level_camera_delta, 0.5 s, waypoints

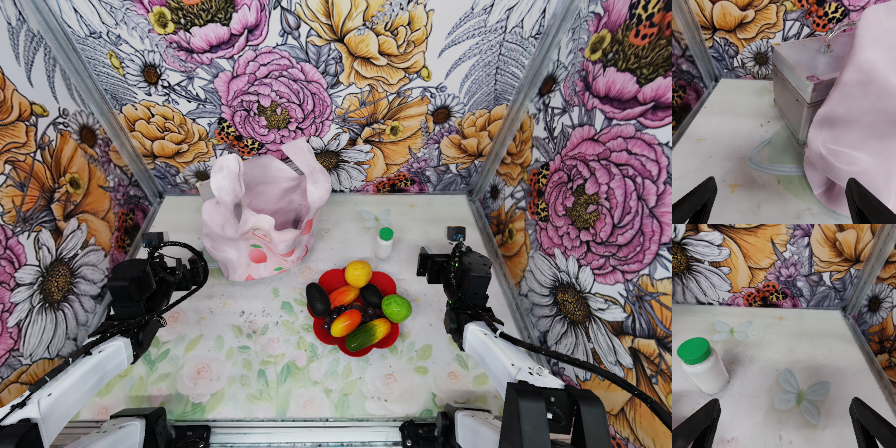R 270 636 448, 5 33 94, 100 -6 -3, 94. L -380 632 424, -4 35 93, 100 -2 5, 94. Camera 797, 0 76 64, 100 0 0

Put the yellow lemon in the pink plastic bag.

R537459423443481504500 L589473451410513497500
